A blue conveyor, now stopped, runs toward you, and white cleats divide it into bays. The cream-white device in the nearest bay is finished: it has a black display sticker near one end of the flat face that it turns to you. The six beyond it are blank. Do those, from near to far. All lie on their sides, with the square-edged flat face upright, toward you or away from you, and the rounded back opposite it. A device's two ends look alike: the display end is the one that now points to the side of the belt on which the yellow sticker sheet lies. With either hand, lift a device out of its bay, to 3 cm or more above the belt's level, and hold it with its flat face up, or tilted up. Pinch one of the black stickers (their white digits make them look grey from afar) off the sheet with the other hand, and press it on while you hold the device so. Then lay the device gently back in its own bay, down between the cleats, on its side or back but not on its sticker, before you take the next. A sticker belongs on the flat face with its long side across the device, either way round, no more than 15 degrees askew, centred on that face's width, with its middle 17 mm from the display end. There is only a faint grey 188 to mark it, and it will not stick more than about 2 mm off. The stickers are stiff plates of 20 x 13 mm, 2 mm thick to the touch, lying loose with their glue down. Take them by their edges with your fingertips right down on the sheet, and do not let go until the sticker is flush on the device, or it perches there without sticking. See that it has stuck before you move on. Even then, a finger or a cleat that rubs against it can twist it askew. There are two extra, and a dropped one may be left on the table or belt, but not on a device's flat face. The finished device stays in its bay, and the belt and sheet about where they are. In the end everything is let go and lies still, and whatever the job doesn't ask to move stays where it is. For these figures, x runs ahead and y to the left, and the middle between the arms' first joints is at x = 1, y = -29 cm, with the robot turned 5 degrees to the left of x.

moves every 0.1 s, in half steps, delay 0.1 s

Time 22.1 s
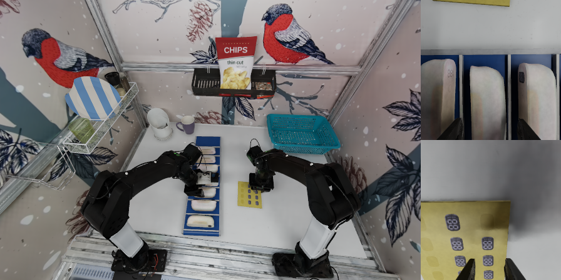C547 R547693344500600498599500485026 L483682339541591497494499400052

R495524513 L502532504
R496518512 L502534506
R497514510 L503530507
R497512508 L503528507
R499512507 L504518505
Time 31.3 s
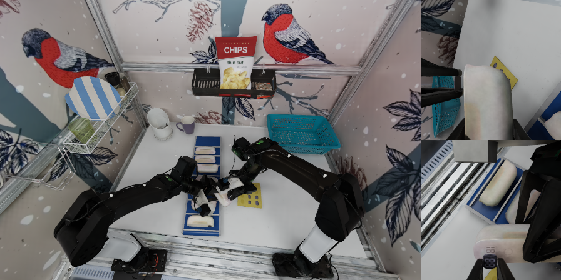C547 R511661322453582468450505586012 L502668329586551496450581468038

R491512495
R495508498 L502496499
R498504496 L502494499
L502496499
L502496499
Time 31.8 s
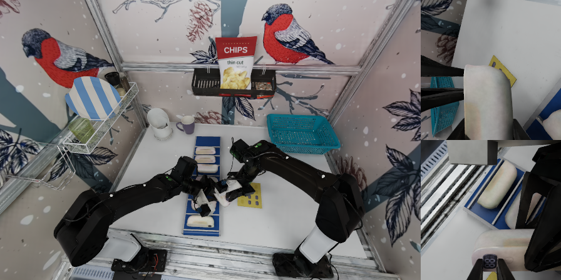C547 R510663322452582468450504586012 L502668329585552497450580468038

L502496499
L502496499
L502496499
L504496498
L502496499
L502496499
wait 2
R498504496
R498504496
R498504496
R497506497
R497506497498500501512
R497504497498500501512
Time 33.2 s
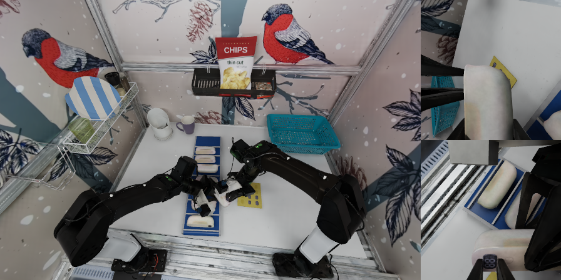C547 R510663322452582469450503587013 L502668328586552496450580468038

R499504498498500501508
L502496504
L502496504
L503496503
R504492500498500501510 L503496503
R508484503498500501510 L503496503
R525482514498500501505 L502496504
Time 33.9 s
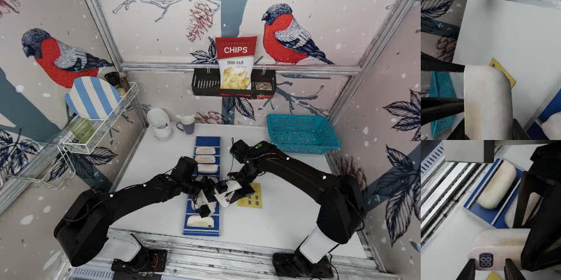C547 R510663322452582469450503587029 L502668328585552495449580468038

R542480524 L500496506
R536482524 L500498504
R521484520 L496504500
R505484513 L491514495495498504490
R498484512 L491518493494500507490
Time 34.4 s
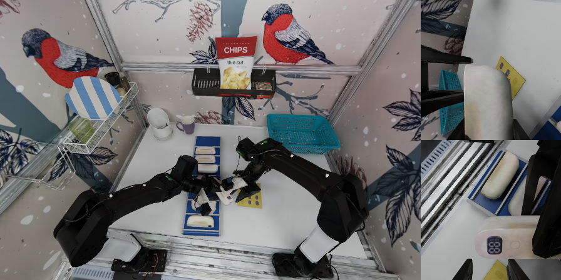C547 R515662323453582468451506587032 L503665329587548497453583471038

R497484514 L491518493494500507490
R498484516 L492518490494500507490
R497488514 L493516492496500506490
R499496507 L495514493
L496512495
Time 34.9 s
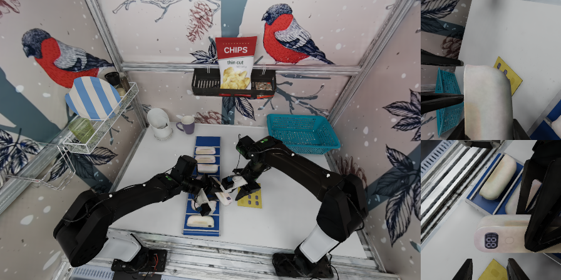C547 R515660324453582469449503586032 L503666329587550496452582469038

L497510497
L497508497
L497508499
L497506499
L500504500
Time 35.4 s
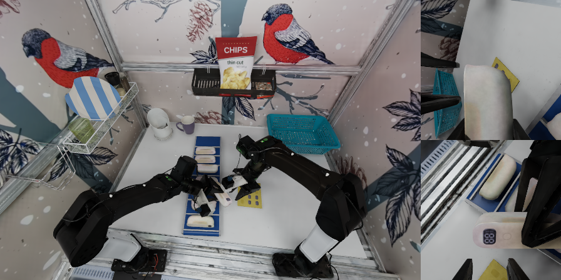C547 R515661324452582468450504586032 L502667328586551496451581469038

hold
hold
hold
hold
R512480508494528491494 L492500507491490506490
R525458518489554483494 L486498512485482511490
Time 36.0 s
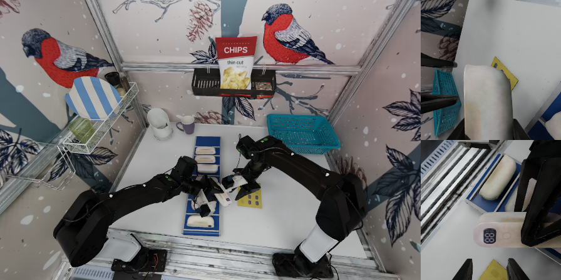C547 R515660325452582468450504587031 L502668328586551496450581469038

R543452526486578476500 L472502520469466519490
R557450529486588471500 L463498530459452526490
R569482526486594467500 L456494542450442531490
R570512528484596466500 L454492545447438535490
R569542526484598466500 L449498540443438536490
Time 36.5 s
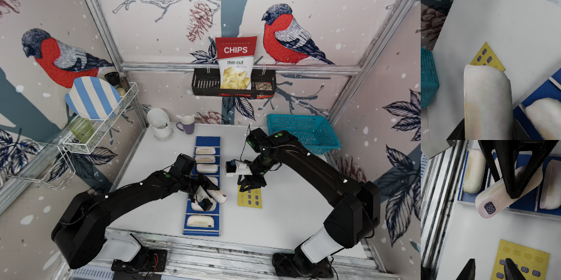C547 R522654329451585482494517598026 L496669332578563503450565444038

R568558528484598466500 L445510535440436538490
R566560534487600464500 L443524530437436541490
R564554541492600464500 L442528526435436542490
R565552543495600465500 L448534521437436541490
R567552542495600465500 L454542514439436540490
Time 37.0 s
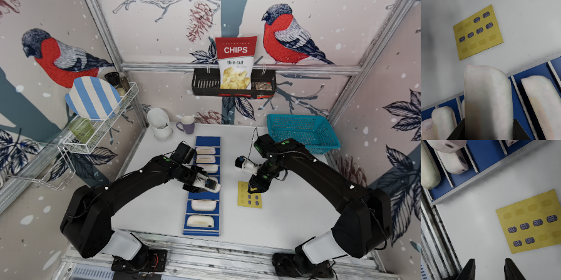C547 R534664331464593493553527581026 L488669340560580506466532411038

R564556541495600465500 L467544503446444537490
R561560538495600465500 L475540497455452532490
R550572532494602464500 L483542496470466521490
R541582526491602463500 L490546497481480512490
R531588522491602463500 L496536500490488506490
